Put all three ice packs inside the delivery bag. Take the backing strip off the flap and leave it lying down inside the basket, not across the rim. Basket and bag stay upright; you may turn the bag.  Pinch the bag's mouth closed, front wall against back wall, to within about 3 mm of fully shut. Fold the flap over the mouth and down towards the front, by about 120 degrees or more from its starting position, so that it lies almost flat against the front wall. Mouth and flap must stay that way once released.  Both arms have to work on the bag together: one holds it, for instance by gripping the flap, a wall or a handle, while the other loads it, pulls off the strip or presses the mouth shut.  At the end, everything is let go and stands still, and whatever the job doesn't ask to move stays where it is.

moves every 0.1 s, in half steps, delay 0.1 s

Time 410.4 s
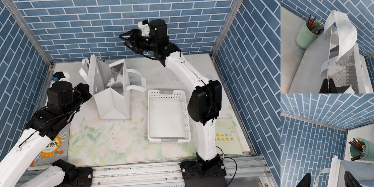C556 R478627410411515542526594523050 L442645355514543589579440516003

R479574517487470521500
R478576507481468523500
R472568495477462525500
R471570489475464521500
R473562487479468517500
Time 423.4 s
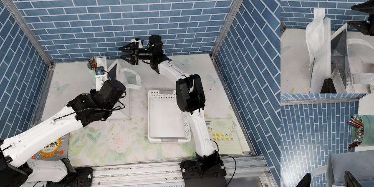C556 R472651413400501509501600499050 L462646355485547587599500517000

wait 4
L496502498497498518500
L492500494494496534500
L492498494494494550500
L492500492493494558500
L490500492493494562500
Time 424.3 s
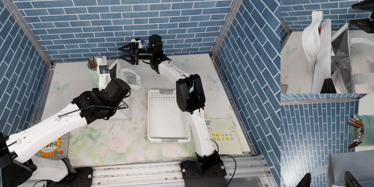C556 R472651413400501509501600499050 L463645355477546586597514518000

L488498491493494562500
L488496491493494560530
L488494491495494556530
L488496489495494556521
L486498489495494556500
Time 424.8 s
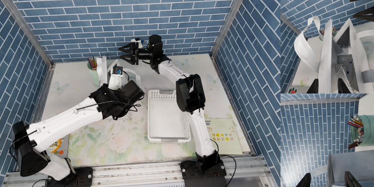C556 R472651413400501509501600499050 L465645355462539584587545519030

L488498489495494558500
L488498491495494556500
L494504494494496552500
L500508496494498548500
L498506496496500534500
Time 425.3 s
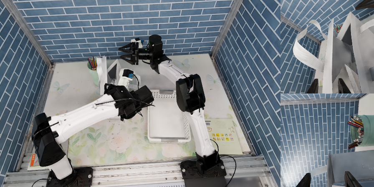C556 R472651413400501509501600499050 L466647355450530581570570517030

L494502494499500524500
L488500495501500512500
L486504499504500508500
L482510501502500506500
L480512499502502506500
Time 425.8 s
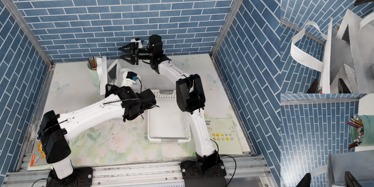C556 R472651413400501509501600499050 L467649355448526581563576516030

L478502497
L476498497
L474498497502498502500
L472502497
L474502497502496504500
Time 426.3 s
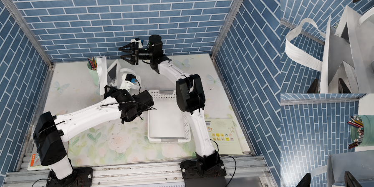C556 R472651413400501509501600499050 L465650355448526582562577515030

L478498495
L482496495
L482496495
L482496495
L482496495
L484496495
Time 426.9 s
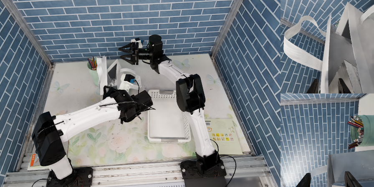C556 R472651413400501509501600499050 L464651355448526581561577515030

L488494497
L494496498
L496498500
hold
hold
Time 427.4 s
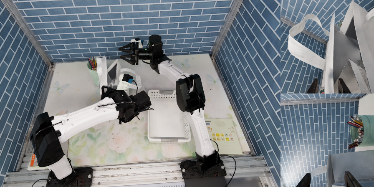C556 R472651413400501509501600499050 L462650355447524581561578517030

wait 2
L500500500498502502470
L500500500498502502470
L502500500500500500488
L504500500
L504502500
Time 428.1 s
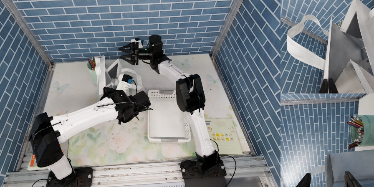C556 R472651413400501509501600499050 L461650354447524581560578517004

L504500500
L504500500
L504500500
L504500500
L506502500
L506502502
L504502502
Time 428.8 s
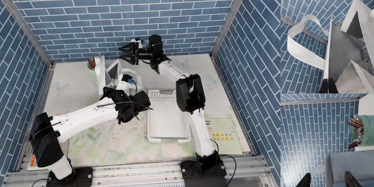C556 R472651413400501509501600499050 L461650354446524581561578517004

hold
hold
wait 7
L504504502501502486498
L508504504499502472498
L502500502502502458498
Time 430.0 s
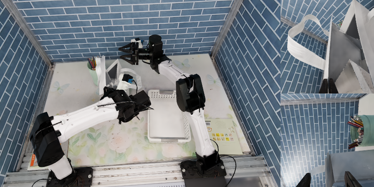C556 R472651413400501509501600499050 L462650355447524581561577517004

L492496498503502446498
L482494495505500440498
L480492495505500436498
L482494497505500436498
L482492497505500436498
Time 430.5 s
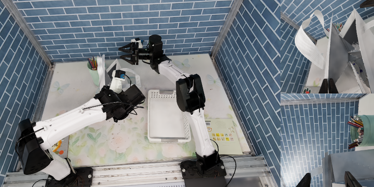C556 R472651413400501509501600499050 L461648355456535583581556519004

L482494497505500434498
L482494495505500434498
L484494495505500434498
L486494495505502434498
R522496501498498500496 L486496495507502434498
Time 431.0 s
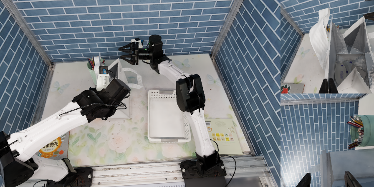C556 R472651413400501509501600499050 L456645355469545584594525522004

R542492504496496498500 L488496495507504434498
R554476509494502496495 L490496496507504432498
R563458515492510494494 L492494496507504432498
R542424504496514492494 L496496496507504434498
R517392487502516490494 L500496496507506434498
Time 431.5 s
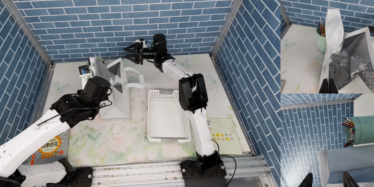C556 R479653416401504511504600493043 L450644354484549585596490524004

R501400482506512492494 L508496496506508448498
R477404471510512490494 L508496496506508450498
R458418460507512486494 L510496496506508448498
R460440466505512488494 L510496494506508454498
R454442456505512484500 L508496494506508452498
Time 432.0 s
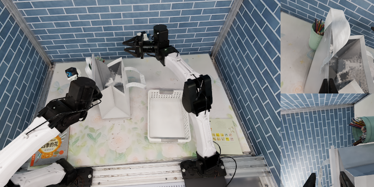C556 R477640413402510517509599493034 L448643354496549587590464525004

R456442452507514480500 L506496494506508448498
R470442461507514482500 L506496494506508454498
R468442450509512480500 L506496492506508454498
R467448440509512476500 L510496494506508454498
R474458449509512478500 L510496492506508458498
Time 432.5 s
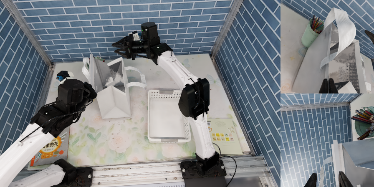C556 R467635404405522521520598492032 L445644354506546589579444524003

R473464439511510474500 L508498492506508460498
R479472439511510472500 L506498492506508462498
R485472445511510472500 L504500492506506464498
R488470449511508478500 L504500492505506472498
R494470456511504484500 L504500492503506480498
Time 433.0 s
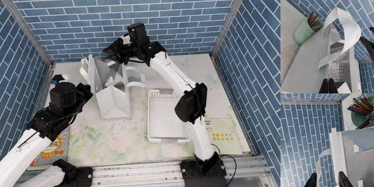C556 R458634393410536524535593493032 L444644354513542590568430523003

R500474466511504488500 L504502492503504484498
R501472472510504492500 L504502492501504486498
R501466476510502494500 L504502490501504488498
R501462476510502496500 L502502492500504490498
R501462476510500498500 L502504492500504490498
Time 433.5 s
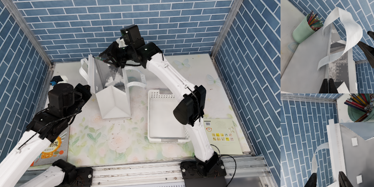C556 R456635387413543525543590494032 L443644354515541590565428523003

R499462476510500498500 L500504490500504490498
R499462476510500498500 L500506490500504490498
R503458480510500500500 L500506490500504490498
R505456484510500502500 L502504492500504490498
R508456490510502502500 L502504492500502492498
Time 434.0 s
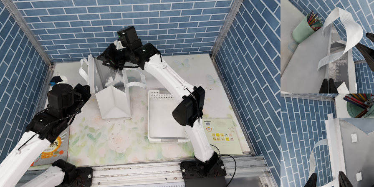C556 R454636384414545525545589495032 L443644353515541590565427522003

R508454492510502502500 L502504492500502492498
R508454490510500504500 L502504492500502492498
R506456490510500504500 L502504492500502492498
R504468492508500502500 L502502494500502494498
R502478494 L504500496
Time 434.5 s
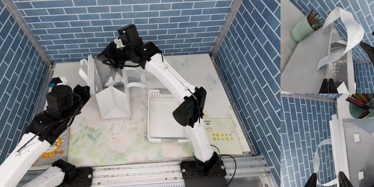C556 R455632384414544526545589497032 L443645353516540590563425522003

R502488498
hold
hold
hold
hold
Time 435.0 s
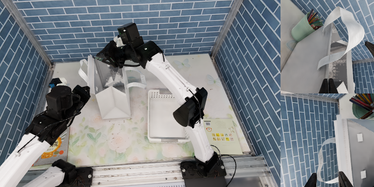C556 R455630383414543527544590499032 L443645352517540590562424522003

hold
R502516506509508488500
R506534510517516475500
R506548506524520463500
R504558502526520455500
R508568496524520449500
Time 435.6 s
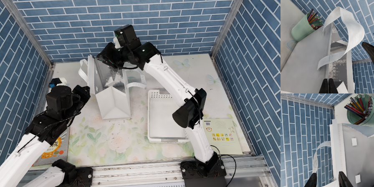C556 R454632383420549535553585504032 L443645352517540590562424522003

R512578495523520445500
R509590488512516449500
R501600482502512454500
R494616490490508465500
R490632502479506473500
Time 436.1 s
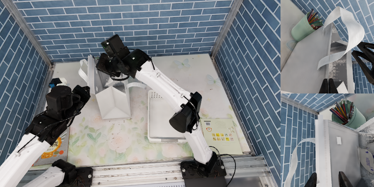C556 R454640377437562546573568509032 L443645352517540590562424522003

R485646513471506479500
R483658513465504482500
R490658504461504482500
R498638496461504486500
R504612494469504489500
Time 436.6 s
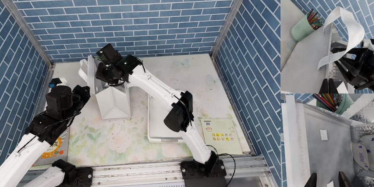C556 R451656377442572539578562502032 L443645352517540590562424522003

R506614494469502487500
R504616496471500485500
R500614492471498485500
R500610490473498485500
R498602490475500487500
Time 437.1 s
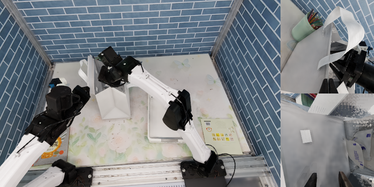C556 R452664377445577533581559496032 L443645352517540590562425522003

R498588490479500487500
R498586492479500487500
R500590492479500487500
R500592492479502487500
R502590490479502487500
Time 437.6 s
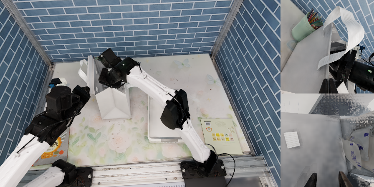C556 R452669378447579530582557494032 L443645352517540590562425522003

R502588492481502487500
R502586492481502487500
R502582492481502487500
R502576492482502489500
R502570492482502489500
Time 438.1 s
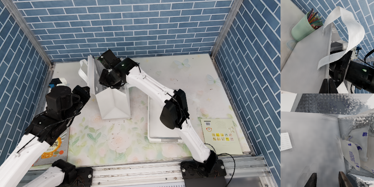C556 R452671378448580529583556493032 L443645352517540590562424522003

R502566492484502491500
R502562492486500491500
R502540494490500494500
R500518496
R500510496
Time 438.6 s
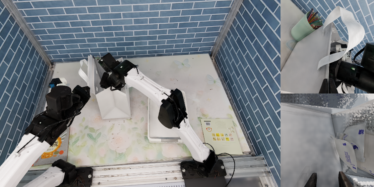C556 R453679377451584524585552489032 L443645352517540590562424522003

R496500496
R496488500
R496484502
R494484502
R496484502
R496486502
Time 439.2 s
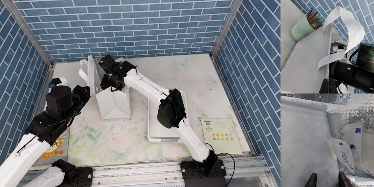C556 R453682377453585522585550488032 L443645352517540590561424522003

R496490500
R496492500
R498492500
R498496498
hold
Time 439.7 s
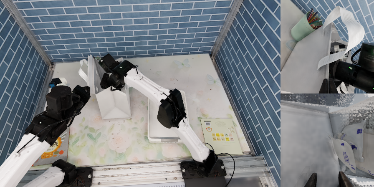C556 R453680377452585523585551488032 L443645352517540590561424522003

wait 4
R504518494498498496500
R510536490494496490500
R513552489493494486500
R515564487491492482500
R513564487491494484500
R513572485489494481500
R513570485491494482500
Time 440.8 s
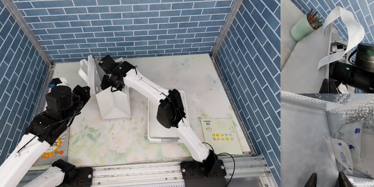C556 R453683376454586521587549490032 L443645352517540590562424522003

R513570485491492482500
R513564487491494484500
R511560488491494486500
R509558488493496486500
R506554490493496488500
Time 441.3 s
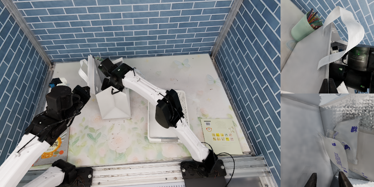C556 R454689375458589517589544491032 L443645352517540590562425522003

R506552492493498488500
R506552492493498488500
R506548492494498490500
R508542492494498490500
R508536492494498490500
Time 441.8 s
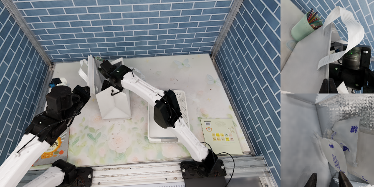C556 R454692375459590516590542491032 L443645352517540590562425522003

R508536492494498492500
R508536492494498492500
R508536492494498492500
R508536492496498492500
R508532492496500492500
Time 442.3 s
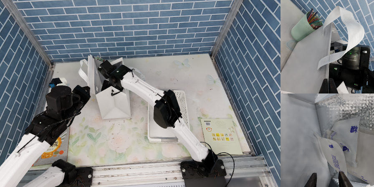C556 R454693374460590515591541492032 L443645352517540590562425522003

R506524496496500494500
R500506500
hold
R500492502
R500488502
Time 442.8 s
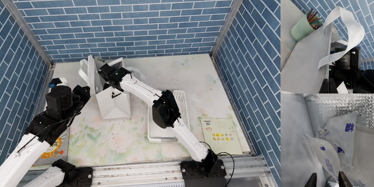C556 R455698373463592512592538491032 L443645352517540590562424522003

R500488502
R500488502
R500488502
R500490502
R498490502
R498490502
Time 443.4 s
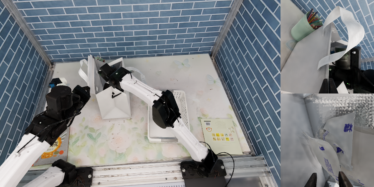C556 R455698373464592513592537491032 L443645352517540590562424522003

R498490502
R498492502
R500494502
R500494502
R506496496502490496533 L500500500
R514500491504478490533 L500502500
R517502489505472488518
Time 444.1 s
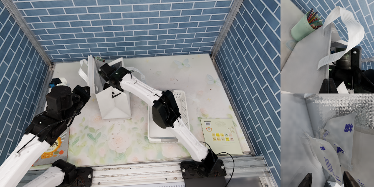C556 R455697373464592513593537493055 L443645352517540590562424522003

R517508487505470488500
R517514487503472488525
R517522487503472486525
R519524485501476486513
R519528487501478484500
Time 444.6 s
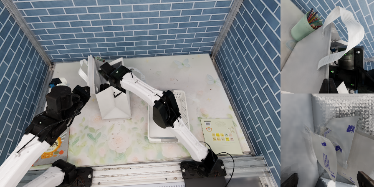C556 R456696372465593512594534509087 L443645352517540590562424522003

R515536487499482486500
R513540489497486486500
R511546486495490488500
R511552486493494486500
R511552486493496488500
